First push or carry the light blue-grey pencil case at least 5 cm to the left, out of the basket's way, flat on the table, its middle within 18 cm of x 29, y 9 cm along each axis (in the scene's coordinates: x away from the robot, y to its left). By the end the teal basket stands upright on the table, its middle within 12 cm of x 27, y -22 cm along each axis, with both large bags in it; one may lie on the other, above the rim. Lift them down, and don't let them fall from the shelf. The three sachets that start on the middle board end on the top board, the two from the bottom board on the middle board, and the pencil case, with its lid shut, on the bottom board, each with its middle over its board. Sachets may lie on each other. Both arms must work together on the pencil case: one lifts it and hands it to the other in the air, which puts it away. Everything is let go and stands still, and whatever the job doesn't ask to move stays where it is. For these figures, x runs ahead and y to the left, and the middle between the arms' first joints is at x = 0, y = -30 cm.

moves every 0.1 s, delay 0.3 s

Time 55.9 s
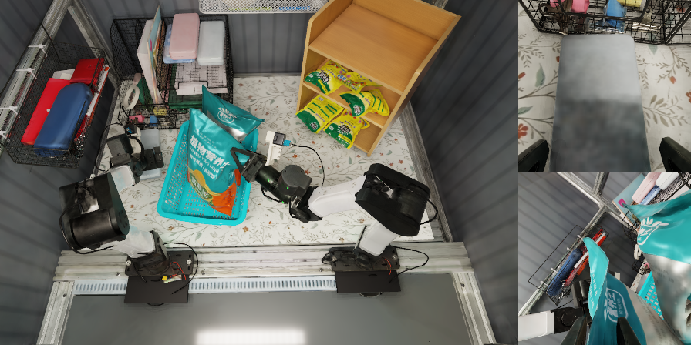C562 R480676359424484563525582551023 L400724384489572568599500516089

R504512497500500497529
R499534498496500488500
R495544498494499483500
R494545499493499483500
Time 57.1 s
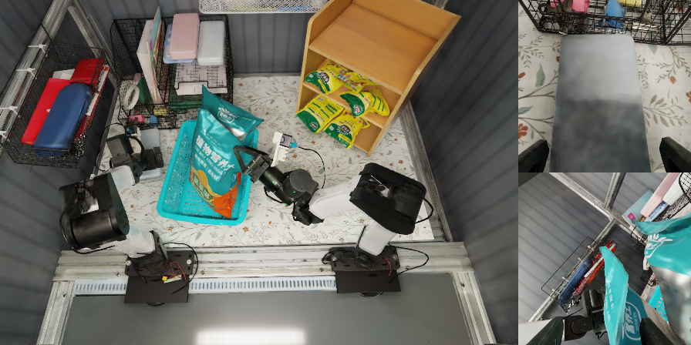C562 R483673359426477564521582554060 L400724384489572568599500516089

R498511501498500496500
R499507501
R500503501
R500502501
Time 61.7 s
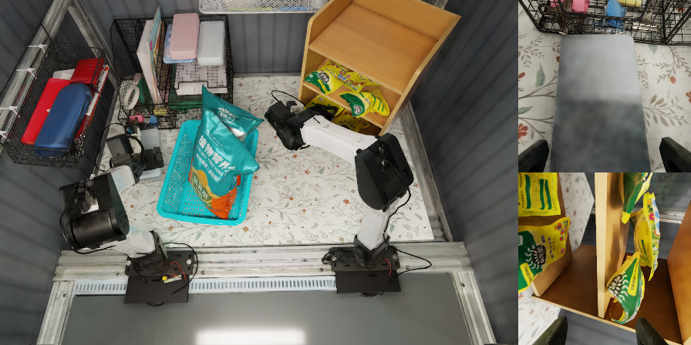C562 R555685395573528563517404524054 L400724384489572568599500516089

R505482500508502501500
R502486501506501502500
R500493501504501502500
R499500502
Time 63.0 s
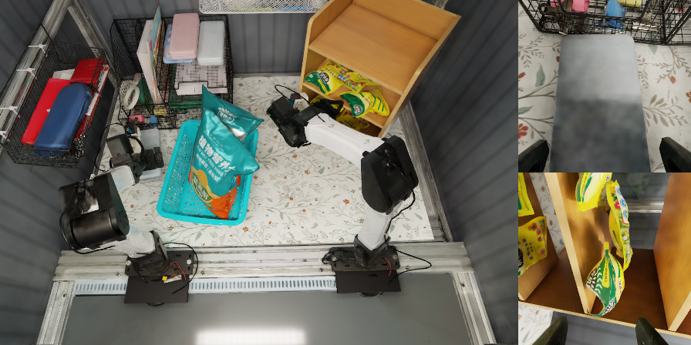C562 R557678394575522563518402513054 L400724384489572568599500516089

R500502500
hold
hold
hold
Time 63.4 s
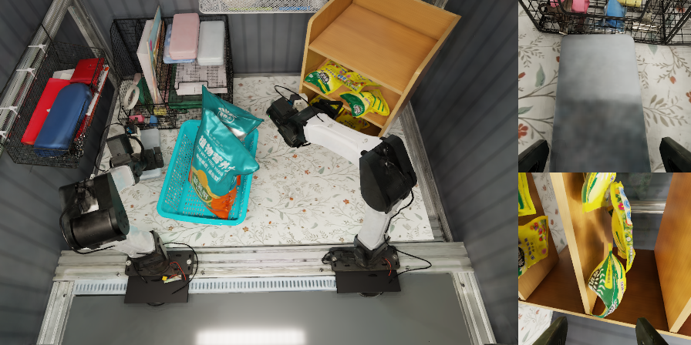C562 R557679395575522562517402514054 L400724384489572568599500516089

R505504504
R509508508499499500500
R514508511
R515503512
R513493514502497502500
R512488515504497502500
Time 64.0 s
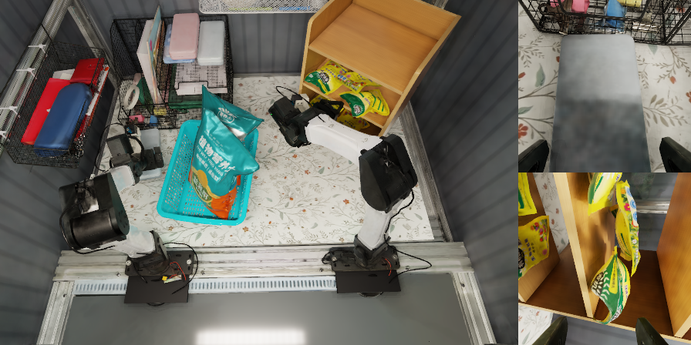C562 R560683396576523561515403517054 L400724384489572568599500516089

R512488515503497502500
R512489515503497502500
R514491515502498502500
R515492514502498502500
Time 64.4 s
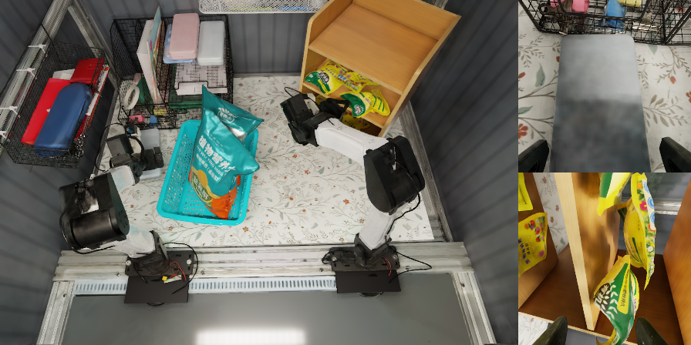C562 R564684401575523562515403517054 L400724384489572568599500516089

R512493509
R504494504502497501500
R498494501502497501500
R497494499502497501500
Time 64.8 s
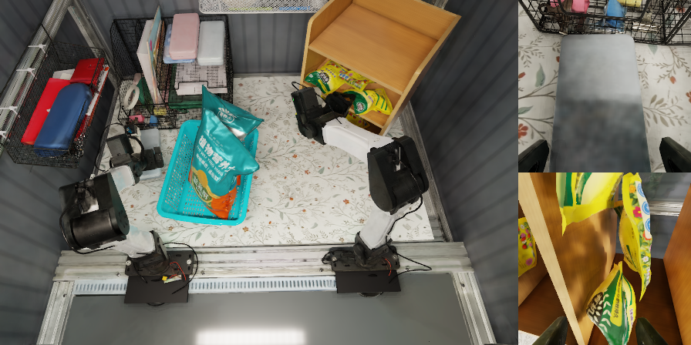C562 R570683405576523561516403517054 L400724384489572568599500516089

R497493499503498501500
R497493498503498502500
R498493498503498502500
R499494499
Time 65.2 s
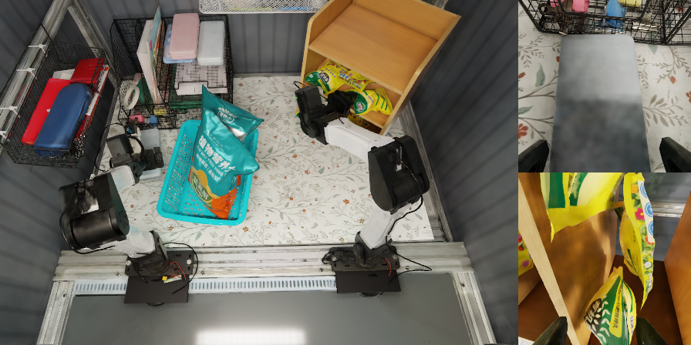C562 R570683406575523562516403518054 L400724384489572568599500516089

R499497499
hold
R499502500
R500502500
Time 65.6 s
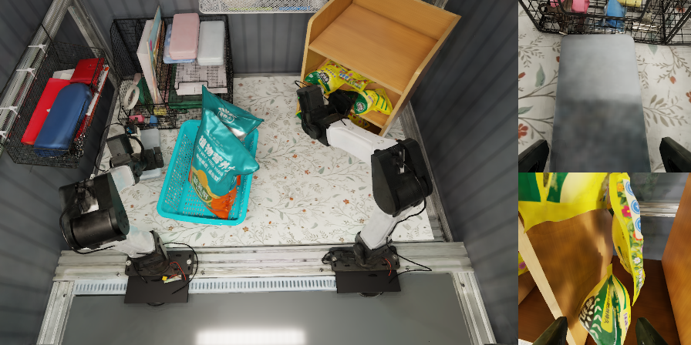C562 R570681406574523563517403515054 L400724384489572568599500516089

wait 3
R500501500500500499494
R500500500500501499494
R500500500500501500488
R500499500500501500488
R500499500500501500488
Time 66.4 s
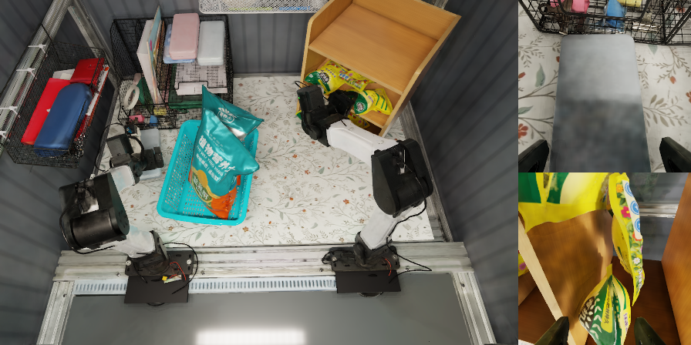C562 R570681406574523563517403515050 L400724384489572568599500516089

R499498501500501500488
R499498501501501500488
R499500501500500500488
R499502500499500500488
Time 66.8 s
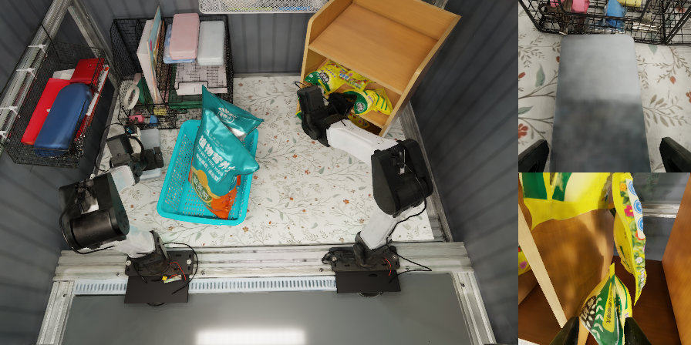C562 R570681405574523563517403515030 L400724384489572568599500516089

R499503500499499500488
R499504500498499500489
R499504500498499500490
R499504500498499500494
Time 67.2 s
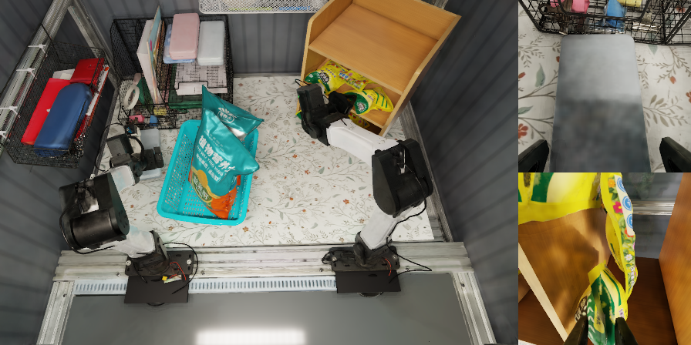C562 R570680405575522563517402514020 L400724384489572568599500516089

R499504500498499500494
R499504500498499500494
R499504500498499500504
R499503500
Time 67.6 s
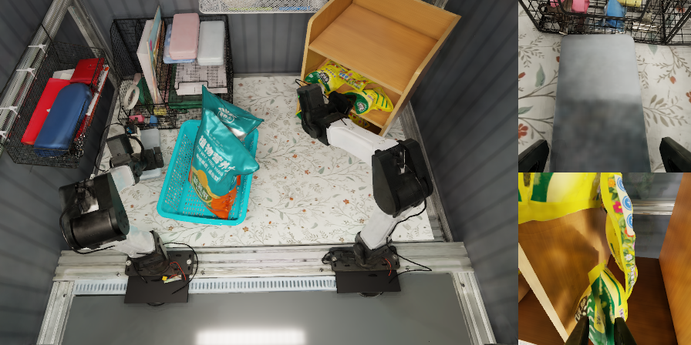C562 R570680405575522563517402514019 L400724384489572568599500516089

R499503500
R499503500
R499503500
R499503500
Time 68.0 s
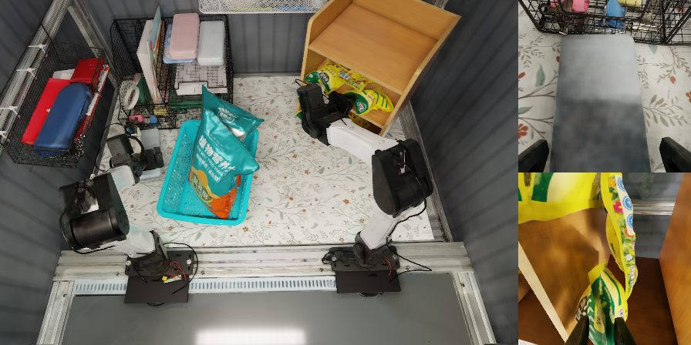C562 R570680405575522563517402514019 L400724384489572568599500516089

R500503500
R500503500
R500503500
R500502500
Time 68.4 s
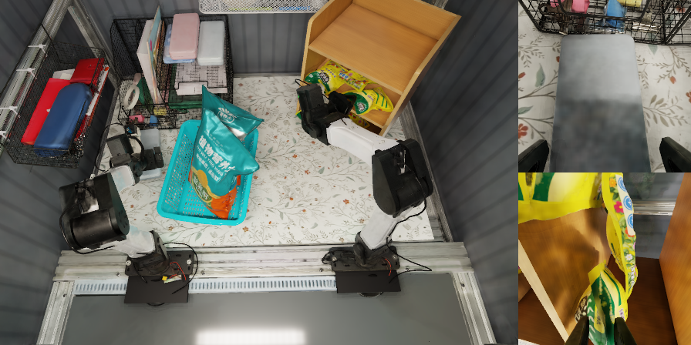C562 R570680405575522563517403514019 L400724384489572568599500516089

R492499490500499498490
R484494480501498497490
R475490466503491496490
R471486455505484497490
R470480448508478497490
R468474450510475498490
R467460453512474499490
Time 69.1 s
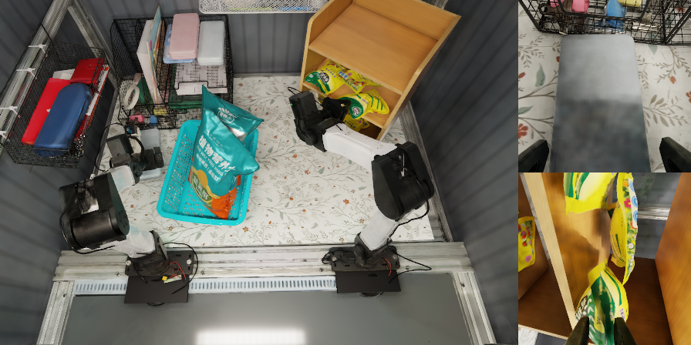C562 R564681399572520567512402517019 L400724384489572568599500516089

R469444455515475501490
R484419467517482504490
R498406478516489506490
R509401489513496506490
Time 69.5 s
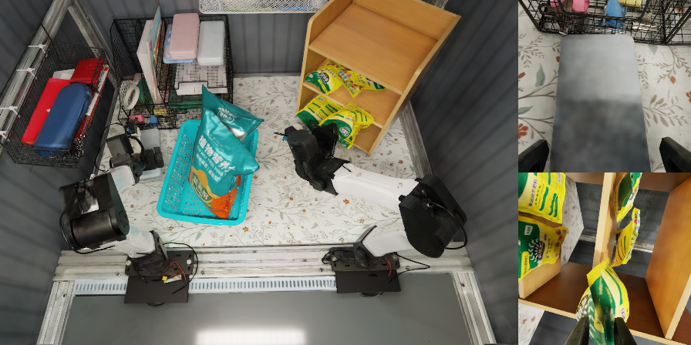C562 R551682381546519587498402522019 L400724384489572568599500516089

R513398493511498505490
R515399494509499504490
R518403492508499503490
R517429493507500502490
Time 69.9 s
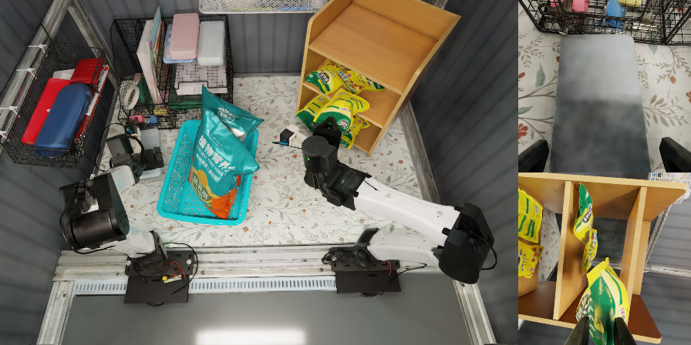C562 R546658375528511595497401512019 L400724384489572568599500516089

R517454493506502503490
R517474494505504502490
R517476495506505504490
R517472495508505506490
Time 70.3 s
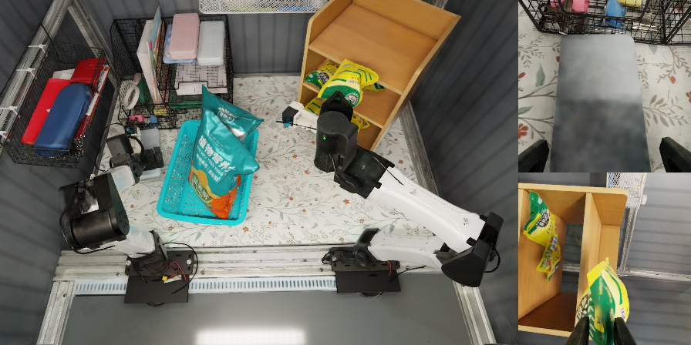C562 R546640374523509597496401510019 L400724384489572568599500516089

R517470495509505508490
R516471495509505509490
R513473496509505509490
R509479497507504508490
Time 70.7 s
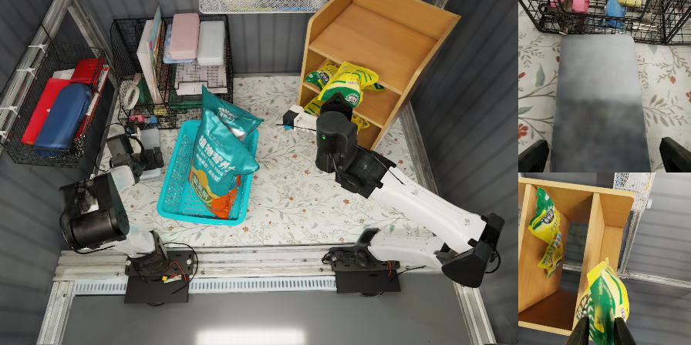C562 R546641374523511597491401513019 L400724384489572568599500516089

R504489499504502505490
R500497501
R499501501
R498502501
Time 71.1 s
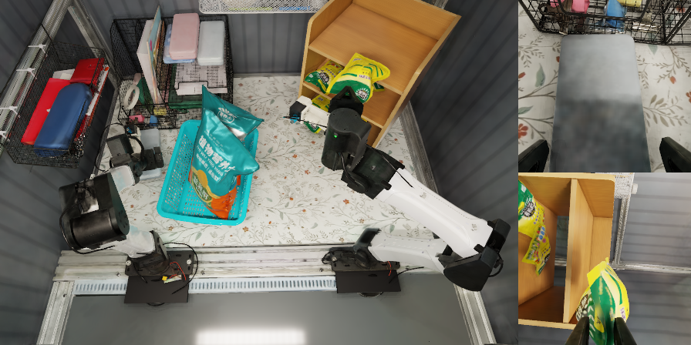C562 R550634373526506596498400506019 L400724384489572568599500516089

R498502501
R498503501
R498503501
R498503501
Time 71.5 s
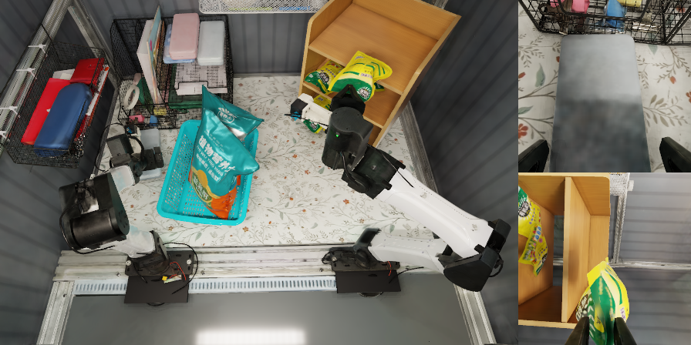C562 R550633373527505596500400505019 L400724384489572568599500516089

R498503501
R498502501
R498502500
R509502515
R519502529498500500490
R532502545497500501490
R533500553497497501490
R531501551497493502490
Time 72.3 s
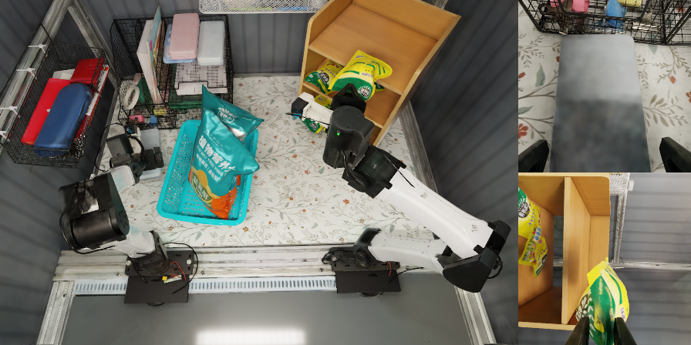C562 R553633375528505596500400505019 L400724384489572568599500516089

R528504547497491502490
R526507541497490502490
R527507540498490503490
R521507533499491503490
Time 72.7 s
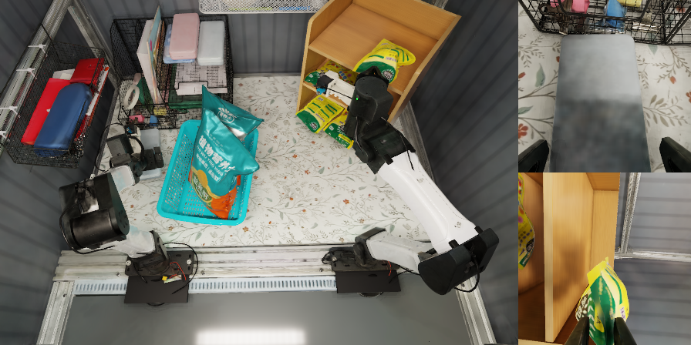C562 R571636392535511593502401511019 L400724384489572568599500516089

R516505528500492503490
R504505520500492503490
R499511515499494503490
R496511510498495502538
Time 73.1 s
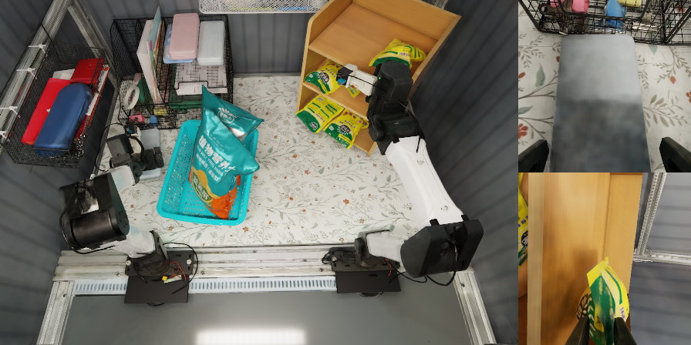C562 R583642402533518593504402518019 L400724384489572568599500516089

R495511507498496501538
R495512505497497500526
R497512504497498500500
R498513504496499500500
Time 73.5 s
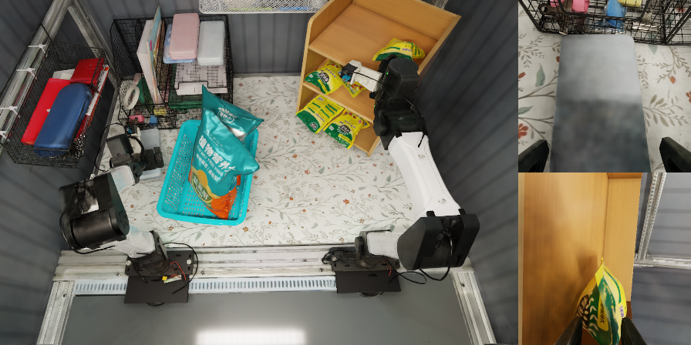C562 R584642405528517594506402516042 L400724384489572568599500516089

R498514504496499500500
R498513503496500500500
R499511502497500500500
R499508500
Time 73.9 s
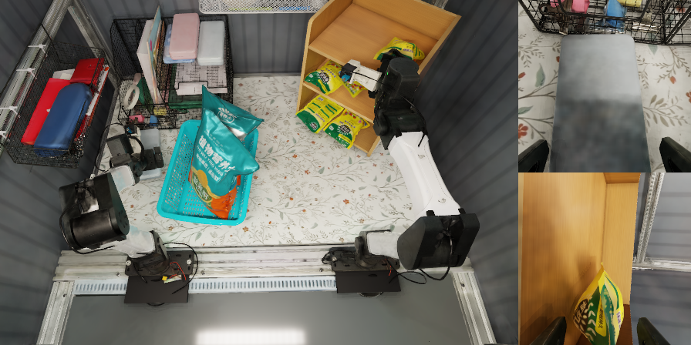C562 R583642406527517595506401516056 L400724384489572568599500516089

R499507500
R499505500
R499505500
R500505500
